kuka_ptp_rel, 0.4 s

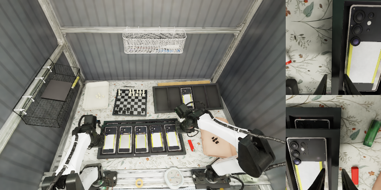R joints 30 83 52 -47 5 29, 244 -177 79, 21 3 -98, 2 -100 -2, 31. L joints 6 61 36 -56 0 3, 174 319 70, 15 0 -99, 3 -100 0, 32. Camera -120 68 883, 63 -2 -78, -2 -100 0

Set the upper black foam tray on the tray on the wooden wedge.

R: PTP_REL {A1 -0.41, A2 0.01, A3 0.12, A4 -0.03, A5 -0.29, A6 -0.27}
R: GRIP(31.8)
L: PTP_REL {A1 -0.09, A2 -0.04, A3 0.00, A4 0.00, A5 -0.02, A6 -0.09}
L: GRIP(31.9)
